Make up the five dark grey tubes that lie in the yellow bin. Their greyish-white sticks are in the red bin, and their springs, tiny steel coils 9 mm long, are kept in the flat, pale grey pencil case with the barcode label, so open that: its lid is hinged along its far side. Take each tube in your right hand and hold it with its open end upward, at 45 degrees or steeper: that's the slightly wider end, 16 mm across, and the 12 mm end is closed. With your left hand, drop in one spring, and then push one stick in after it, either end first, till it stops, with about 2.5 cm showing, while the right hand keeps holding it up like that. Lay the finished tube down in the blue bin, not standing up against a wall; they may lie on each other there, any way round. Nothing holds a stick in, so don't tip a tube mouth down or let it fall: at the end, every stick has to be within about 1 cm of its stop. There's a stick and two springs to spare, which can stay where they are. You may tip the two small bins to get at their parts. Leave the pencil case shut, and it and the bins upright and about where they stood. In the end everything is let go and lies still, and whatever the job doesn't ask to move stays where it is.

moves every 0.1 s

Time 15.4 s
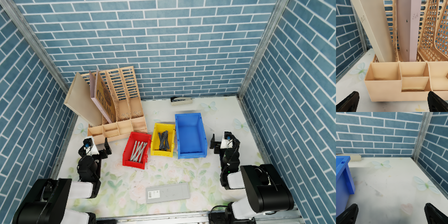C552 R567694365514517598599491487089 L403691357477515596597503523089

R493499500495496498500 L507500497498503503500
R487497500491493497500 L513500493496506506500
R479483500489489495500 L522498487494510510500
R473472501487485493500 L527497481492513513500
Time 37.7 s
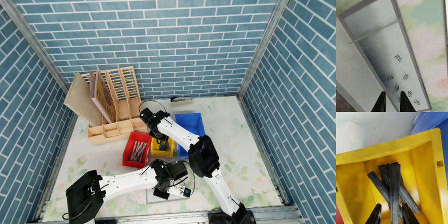C552 R486707370509596527594501465026 L490713302503600503470504405017

R502506498 L492511499498501502500
R502506497 L491511499498501503500
R502505497 L492510499498501503500
R502504498 L492509499498501502500
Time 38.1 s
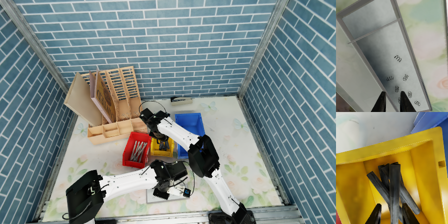C552 R486707370509596526594500465026 L490713302503600503469504405017

R502504498 L492509499498501502500
R501502498 L492509499498500502500
L494507499
R500498500 L497504499
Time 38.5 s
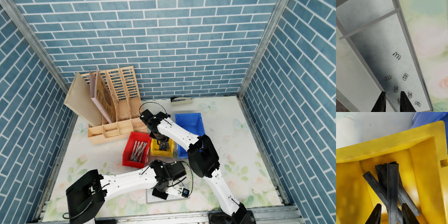C552 R487709370510596526594499465026 L489715302501600503469503405017

R499497500 L499503499
R500497500 L499501499
R500496500 L500501499
R500496500
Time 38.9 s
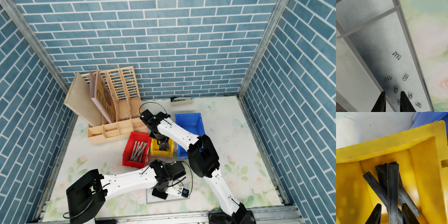C552 R487709370510596526594500465026 L488715302501600502469502405017

R500497500
R500497500
R500497500
R500497500
R500497500
R500497500
R500497500
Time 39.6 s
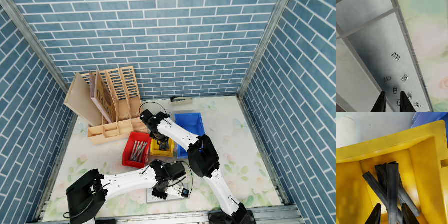C552 R487709370510596526594500465026 L488715302501600502469502405017

R499497500
R499498500
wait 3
R500496502500500501500 L500502499500501501500
R499494503501500502500 L500505499
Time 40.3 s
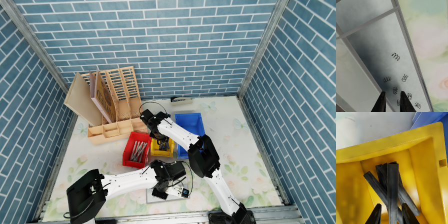C552 R487709370510596526594500465026 L488716302501600501469502405017

R499498503 L500506499
R500502503501500501500 L500504499
R501507502 L500503499
R502511501498500500500 L501502500
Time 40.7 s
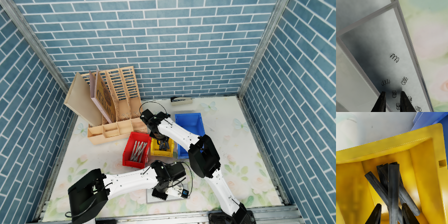C552 R487708370509596527594501465026 L488717302500600501469501405017

R502512500 L501502500
R501513501498500499500 L501502500
R501513500
R500513500
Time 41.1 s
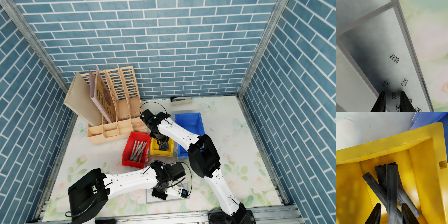C552 R487709370509596527593501464026 L488718302500600501469501405017

R500514499
R501514499
R501513499
R501512499497500499480 L500500499501501501488
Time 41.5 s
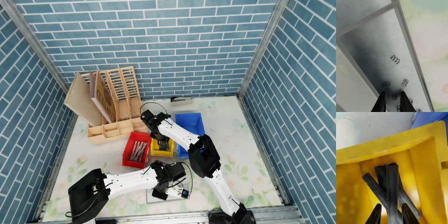C552 R487710370509596527593501464020 L488718302501600501469501405014

R500511499498500499480 L500500500501500501488
R500511499498500499492 L500500501501500501495
R500511499
R500511499
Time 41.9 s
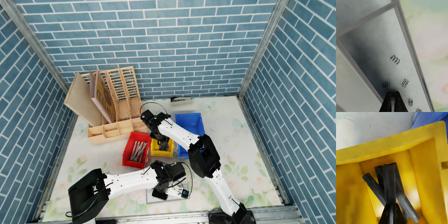C552 R487710370509596527593501464002 L488718302501600501469501405003

R500511499
R501510499
R500510499
R500509499
R501509499
R501509499
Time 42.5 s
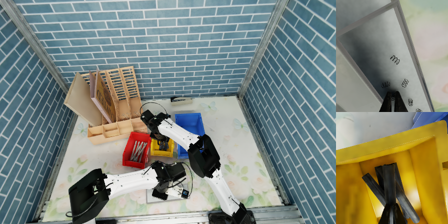C552 R487710370509596527593501464002 L488718302500600502468501405003

R501509499
R500509499
R500509499
R500501500
R499492501
R500495501498500499521
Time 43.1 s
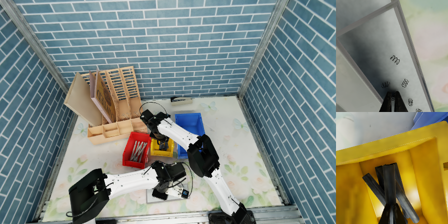C552 R487710371510596526593500464007 L488718302500600501468501405003

R501499499499500500521
R499495499500497502511
R497490501502493504500
R496491502502493504500
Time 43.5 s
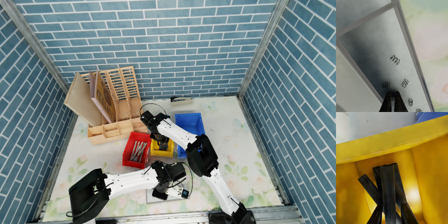C552 R487713370511596524594498466023 L488718302500600501468501405003

R496490502502495504500
R497490501501497503500
R499493500
R500496500
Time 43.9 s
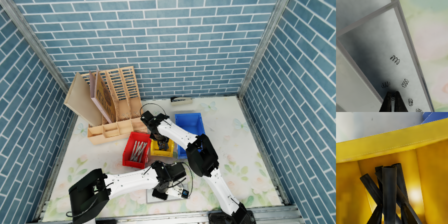C552 R486714370509597524595499469023 L488718302500600501468501405003

R500496500
R502497500500500500500
R504499500500501499500
R504498500
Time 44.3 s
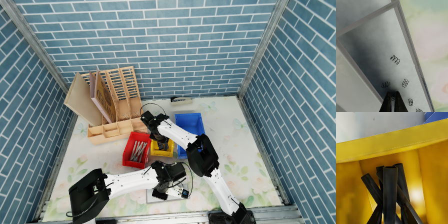C552 R486714370508597525595500469023 L488718302500600501468501405003

R504498500
R504498500500500499483
R504498500501500499483
R504498499500500498492
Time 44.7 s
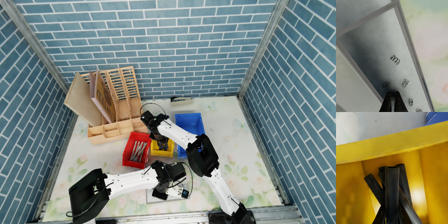C552 R485714371507596526595501469013 L488718302500600502468501405003

R505499499500501498493
R505498499500501498493
R504498499500500498493
R504499499
R504499499
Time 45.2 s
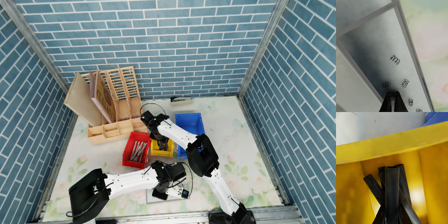C552 R486714371508596526595501469013 L488718302500600502468501405003

R503499499
R503499499
R502499499
hold
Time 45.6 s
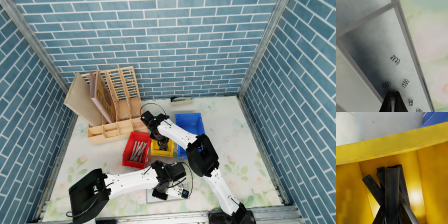C552 R486714371509596526595500469013 L488718302500600502468501405003

hold
hold
hold
hold
R497484496501500502490 L500489498498500497500
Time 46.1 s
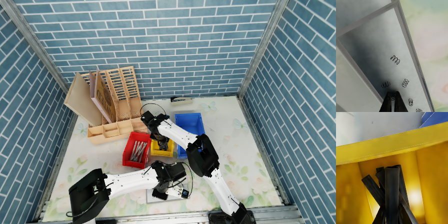C552 R487713371509596526595499469013 L488718302500600502468502405003

R494468494502499502490 L500479496497501494500
R493455492503498503490 L502466498498500487500
R489442493507497505490 L505454499498499481500
R484431499515493510490 L501449502499496476500
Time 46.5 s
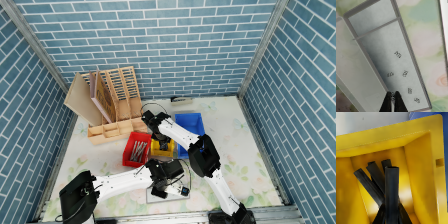C552 R489710368513597522595495469013 L489711303508600502469505405003

R479427502521489513490 L497453503498494474500
R478430500525486514490 L492458502498494474500
R476437500527485515490 L493459503499493473500
R475444501529484516490 L494459503500493473500
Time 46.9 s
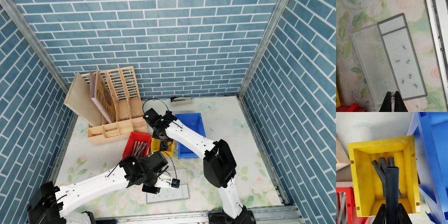C552 R490693364501592539598507480013 L485696305534594507481514403003

R473445503530484516490 L494459503501493472500
R472445504531484517490 L494460503501492472500
R470444505531484518490 L493461503502492471500
R471445503532484518490 L493461504502492471500
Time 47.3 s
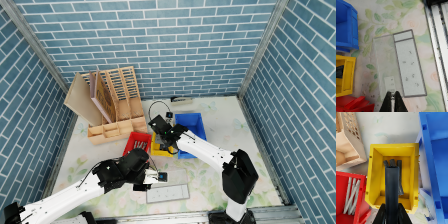C552 R490686360486583555598518497013 L480685307555582515495521402003

R471444502532484518490 L493460506502492471500
R469444499532483518490 L494459507503491472500
R467442498532483519490 L494458508503491472500
R468442496532482519490 L494456509503491472500
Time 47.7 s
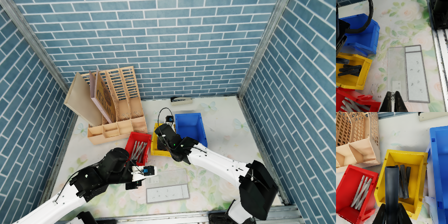C552 R489681356471569567596525515013 L476674310570566526513525404003

R470441494532482519490 L494454511503490472500
R471440492533482519490 L495452514504490472500
R471438490533481519490 L495451516504490472500
R472442494527485518490 L498463511503493478500
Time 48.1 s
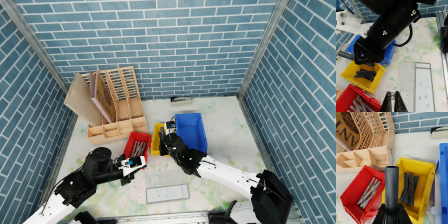C552 R488678352457552574590527534013 L472662315579547539532523408003

R473441493527485518490 L500462512503494478500
R474440489528484518490 L500459514503493477500
R477446488524486516490 L499465513504494481500
R478443485526485516490 L500465519504491480500
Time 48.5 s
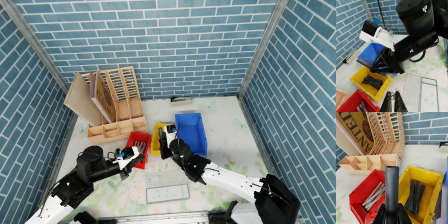C552 R486674349447538576585526546013 L472654320582534547543518412003

R479440483529484517490 L501466525503488479500
R482441479531482517490 L503463529503485477500
R483439478532482517490 L504459529504484476500
R483439483528485517490 L503464520505488480500
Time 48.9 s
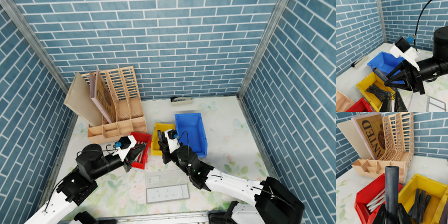C552 R486673345438524575578522558013 L472648327579523556556511418003

R484443483528485516490 L505465515506489480500
R486449483527486515490 L507468513505490482500
R487456484524487513490 L506473510505491484500
R488456483523487512490 L502478509505493487500
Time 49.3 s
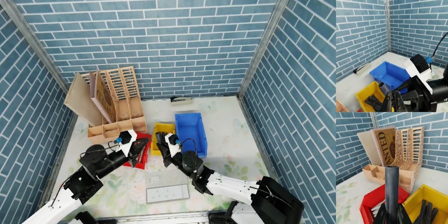C552 R484669341429508570570515570013 L476642331576510564564503423003

R489455483523487512490 L498479507505494489500
R491455482523488513490 L498483505505495491500
R491458483520489512490 L499487503505497493500
R492460483519489511490 L499488500504498495500
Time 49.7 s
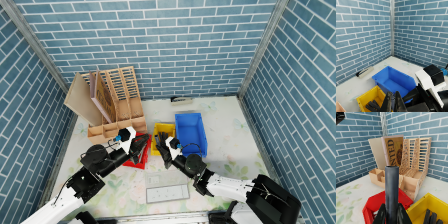C552 R483667339424499565565510576013 L477640334574506567567501426003

R494461484519490511490 L498490499504499496500
R495464483520490511490 L498490498504499496500
R495467485517491510490 L498490498504499496500
R495467486516492510490 L498490498504500496500
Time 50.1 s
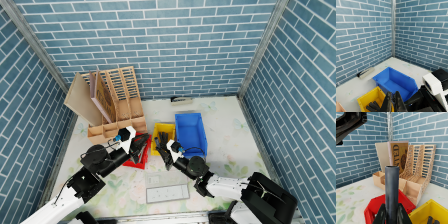C552 R483666336420491560560504580013 L476639334573504568568501427003

R496465488515493510490 L498492497503500497500
R496467489513494510490 L498494498502500498500
R496470490511495509490 L498496498
R496471491510495508490 L499498499
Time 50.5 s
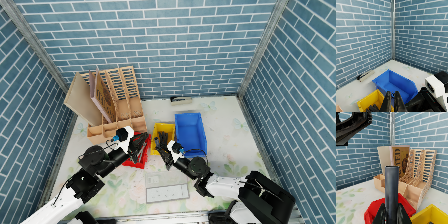C552 R483664335420487558558502581013 L476637333573501568568501427003

R496472492509495508490
R496473492509495507490
R496475493508496507490
R497479495506497506490
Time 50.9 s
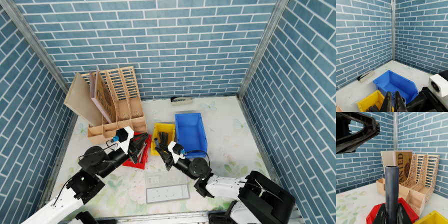C552 R483661334418482555556501583013 L476637333573501568568501427003

R498483497505499505490
R498487499503500503490
R499492500
R499497501
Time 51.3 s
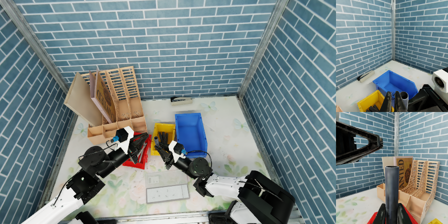C552 R482657333419477554555500583013 L476637333573501568568501427003

hold
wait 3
L504497500501499499500
L507493501502499498500
L515494501502499497500
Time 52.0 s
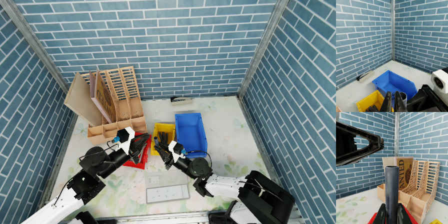C552 R482657333419477553555500584013 L477637333573501568568501427003

L521495502502500497500
L519501502501499498500
L512505502501499499500
L504501502502498498500
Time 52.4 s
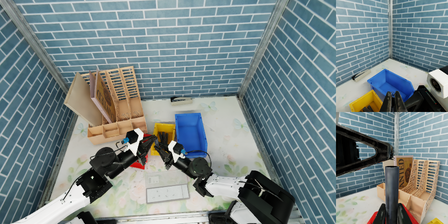C552 R482658333419478554555500583013 L483641333574503567567501426003

L501502502502498498500
L501501502
L501498502
L501496502
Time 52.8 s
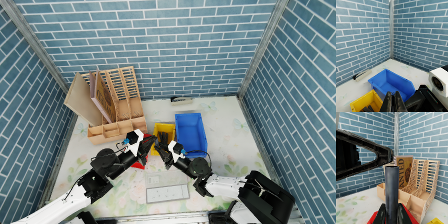C552 R482658333419478554555500583013 L483642333573502568568501427003

L501496502
L501496502
L502497502
L501497501501500499517
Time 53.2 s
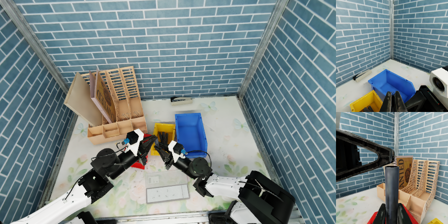C552 R482658333419478554555500583013 L483642334573501568568501427006

L501497501501500499517
L500497500501500499511
L500498500
hold
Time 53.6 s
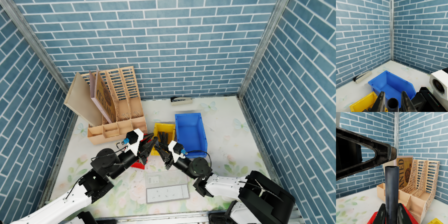C552 R482658333419478554555500583013 L483641334573500568568501427019

hold
L497494497
L494487495501500499500
L490485493
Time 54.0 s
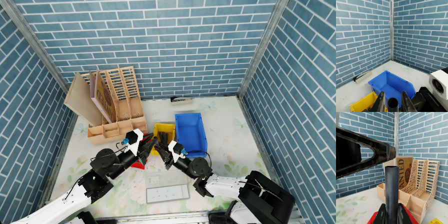C552 R482658333419478554555500583013 L483640333573500568568501427019

L486482493501502499500
L478492496496500502500
L472502499492499505500
L469516505486496509500
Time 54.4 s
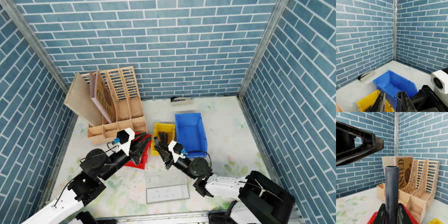C552 R482658333419478554555500583013 L475638333571501571571500429019

L470526509481494511500
L475536512477493513500
L478544512475493515500
L482547512474492515500
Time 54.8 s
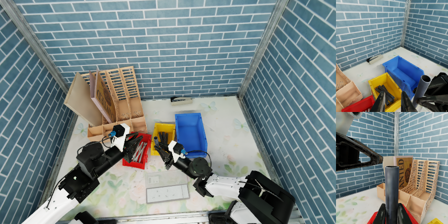C552 R482658333419478554555500583013 L467646338563522575577495437019

L483549512474492515500
L484547510475491514500
L483543509476490514500
L483540508477490513500
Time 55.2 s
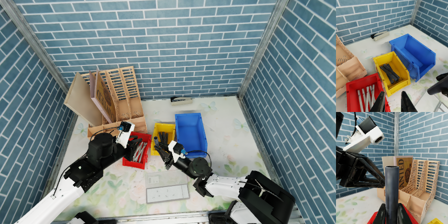C552 R482658333419477554555500583013 L464660342553548570583491444019

L483538508477490513500
L482539508477489513500
L482539507477489513500
L482539505478489514500
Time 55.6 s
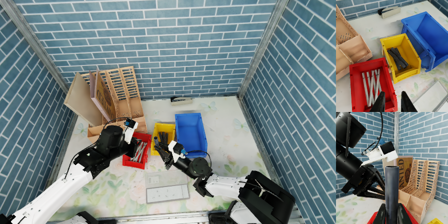C552 R482658333419477554555500583013 L461672346539568562589490455019

L482538504478489514500
L482537504478489514500
L482537504477489514500
L482537502477489514500
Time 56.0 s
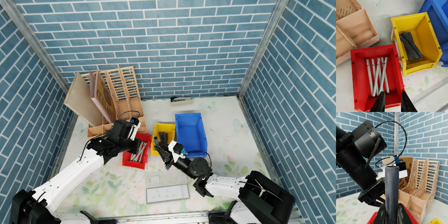C552 R482658333419477554555500583013 L458683349525584548593492465019

L483535500479489513500
L484526496483492510500
L485521496486493509500
L487517496488494508500
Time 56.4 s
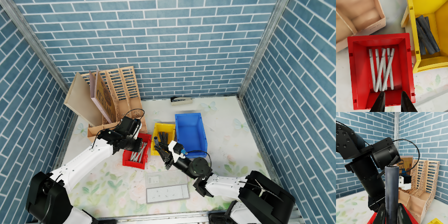C552 R482658333419477554555500583013 L456692351515592536596495473019

L489515498489494507500
L489515497490495507500
L489512496491496506500
L490510496492496506500
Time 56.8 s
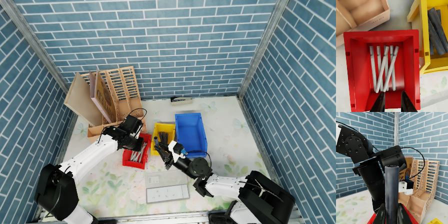C552 R482658333419477554555500583013 L456696352510595530597498476019

L491509497493497505500
L491510497493497505500
L491510496493497505500
L491507496494497504500
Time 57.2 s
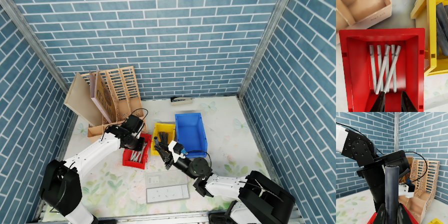C552 R482658333419477554555500583013 L456699352508596527597499477019

L491504495495498503500
L491501495496498503500
L491501495496498503500
L492501495496498503500
L492501495496498503500
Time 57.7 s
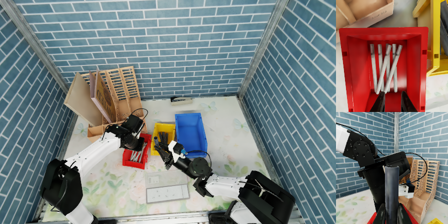C552 R482658333419477554555500583013 L455699352507596526598499478019

L493501495496499503500
L495502496497499502500
L497502497
L499501498
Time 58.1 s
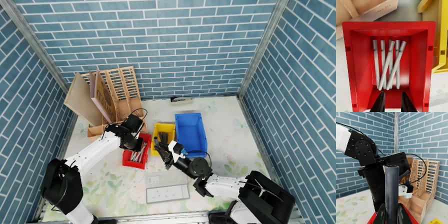C552 R482658333419477554555500583013 L453699351505597523598500479019

L500501500
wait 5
L503500506501505499500
L506500511501509498500
L509503522501515498500
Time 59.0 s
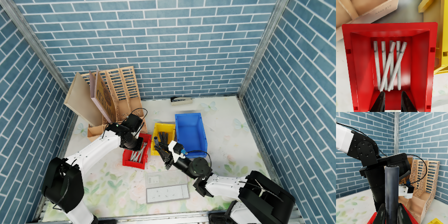C552 R482658333419477554555500583013 L453700353505597523597501477019

L512506528502520498500
L511510533502522498500
L510512532502522499500
L508508522502517499500
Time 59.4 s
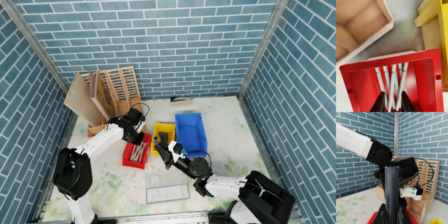C552 R482658333419477554555500583013 L454703362507597523593502463019

L508512515502512499500
L508515508501509498500
L508516508501507498500
L507518505500505498500
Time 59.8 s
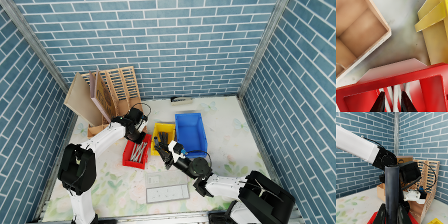C552 R482658333419477554555500583013 L454708366508597523590503456019

L505516502500504498500
L504514499500503498500
L503515497499503498500
L502517495498502498500
